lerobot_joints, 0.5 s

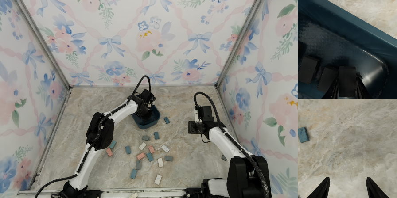R joints 2 78 47 -29 1 2, 327 -297 102, 50 0 -87, -1 -100 0, 60. L joints -35 142 121 -49 0 0, 457 -21 32, 27 -21 -94, -59 -81 1, 24. Camera -113 -22 907, 63 -2 -78, -2 -100 0
{"right_j1.pos": 2.2, "right_j2.pos": 77.5, "right_j3.pos": 46.8, "right_j4.pos": -29.1, "right_j5.pos": 1.0, "right_j6.pos": 2.2, "right_grip.pos": 67, "left_j1.pos": -34.9, "left_j2.pos": 141.7, "left_j3.pos": 121.3, "left_j4.pos": -49.5, "left_j5.pos": 0.3, "left_j6.pos": 0.3, "left_grip.pos": 27}

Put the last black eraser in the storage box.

{"right_j1.pos": 2.2, "right_j2.pos": 77.5, "right_j3.pos": 46.8, "right_j4.pos": -29.1, "right_j5.pos": 1.0, "right_j6.pos": 2.2, "right_grip.pos": 67, "left_j1.pos": -34.5, "left_j2.pos": 141.7, "left_j3.pos": 121.3, "left_j4.pos": -48.8, "left_j5.pos": -0.5, "left_j6.pos": 0.3, "left_grip.pos": 12}
